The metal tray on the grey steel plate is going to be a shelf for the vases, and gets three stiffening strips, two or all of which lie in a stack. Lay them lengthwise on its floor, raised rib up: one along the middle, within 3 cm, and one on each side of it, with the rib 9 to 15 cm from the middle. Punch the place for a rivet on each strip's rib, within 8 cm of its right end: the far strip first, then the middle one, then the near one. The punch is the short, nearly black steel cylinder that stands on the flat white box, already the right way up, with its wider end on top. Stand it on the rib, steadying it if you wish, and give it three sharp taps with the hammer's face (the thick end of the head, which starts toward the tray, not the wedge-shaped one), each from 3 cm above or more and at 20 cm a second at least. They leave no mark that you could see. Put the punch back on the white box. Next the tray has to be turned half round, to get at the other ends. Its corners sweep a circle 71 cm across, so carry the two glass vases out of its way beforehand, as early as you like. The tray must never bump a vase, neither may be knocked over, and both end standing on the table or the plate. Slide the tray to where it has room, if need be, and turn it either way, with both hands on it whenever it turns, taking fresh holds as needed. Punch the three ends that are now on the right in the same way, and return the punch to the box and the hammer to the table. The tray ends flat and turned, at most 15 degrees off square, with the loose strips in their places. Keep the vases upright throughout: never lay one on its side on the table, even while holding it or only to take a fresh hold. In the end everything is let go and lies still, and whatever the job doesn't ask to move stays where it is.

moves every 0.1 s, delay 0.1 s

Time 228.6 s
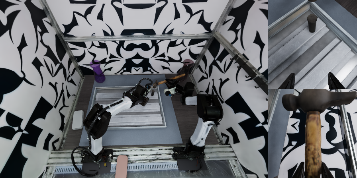C553 R564677402427502568499400502026 L521694369540577549576501436052

hold
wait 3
R504500497500498501490
R507500494500497501490
R517499486500492501490 L506501508
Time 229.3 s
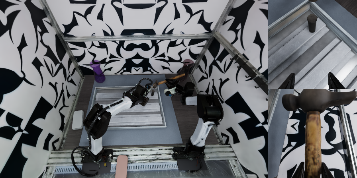C553 R564677401426502567499400502026 L521694369540577549576501436052

R526498479500489501490 L512502515
R535496473500486501490 L525503530
R536495468500483501490 L533505538
R527495468500482501490 L535509541
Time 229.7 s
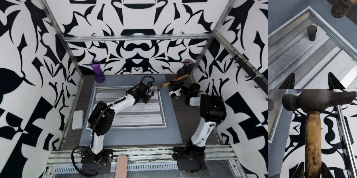C553 R573677396420501561500400502026 L528694376541576550577501436052

R520496469499482501490 L532515538
R512498476498485501490 L523527527497500503500
R508501483497489501490 L517535520497500503500
R504503491496493502490 L509535510497500503500
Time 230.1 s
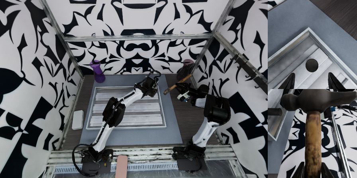C553 R580674387412499548500400498026 L540698390542575551577501436052

R503505498495497502490 L506527508497500502500
R505507502494500502490 L503513504
R506509505492501503490 L502501503
R507510506492502503490
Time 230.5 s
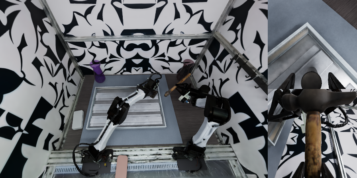C553 R579673384409499542499400495026 L542707393540577550576502436052

R507509507492502503490
R506509507493502503490 L499501498
R504509507494502503490 L499501498
R502510505494502502490 L499501498
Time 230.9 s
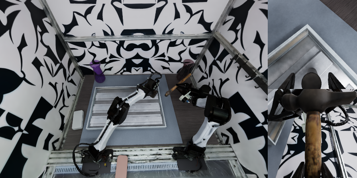C553 R580673385409499542500400498026 L543706393540577550576502436052

R501507504496501501490 L499501498
R501503503
R501500502
hold
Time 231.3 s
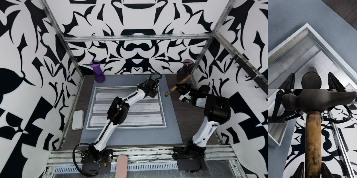C553 R581675386410500543502400504026 L542706393540577549576502436052

hold
hold
hold
hold
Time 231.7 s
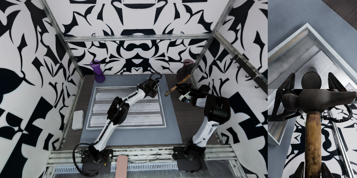C553 R581675386410500544501400503026 L542706393540577549577501436052

L500500499500500500460
L500500499500500500460
L500500499500500500477
L500500500500500500487
